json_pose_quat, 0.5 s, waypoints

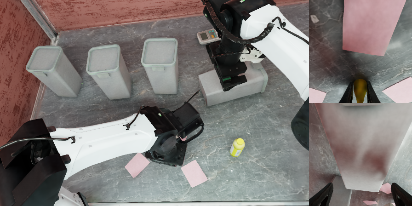R 407 -64 115, 6 11 -99, -95 -31 -9, 92. L 182 85 16, 0 0 -100, -19 -98 0, 19. Camera 8 4 697, 46 18 -87, 8 -98 -16
{"right": {"position": [0.407, -0.064, 0.115], "rotation": [0.060, -0.809, 0.585, 0.007], "gripper": 0.092}, "left": {"position": [0.182, 0.085, 0.016], "rotation": [0.002, 0.995, -0.095, 0.001], "gripper": 0.019}}

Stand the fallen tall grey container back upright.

{"right": {"position": [0.409, -0.060, 0.071], "rotation": [0.018, -0.809, 0.587, 0.017]}, "left": {"position": [0.181, 0.087, 0.014], "rotation": [-0.003, 0.996, -0.093, -0.003], "gripper": 0.006}}
